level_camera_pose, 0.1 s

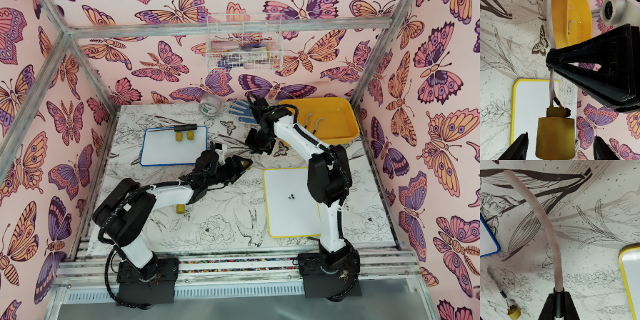R 39 856 548, -32 94 10, 88 34 -33, 8. L 14 839 471, 80 37 47, 40 -92 4, 58. Camera 974, -1 86 51, 100 1 0
R510714387468594510588534467008 L504710368580537547540408504058

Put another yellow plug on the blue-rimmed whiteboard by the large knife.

R510714387469594510589533467000 L504710369580537548540408505058
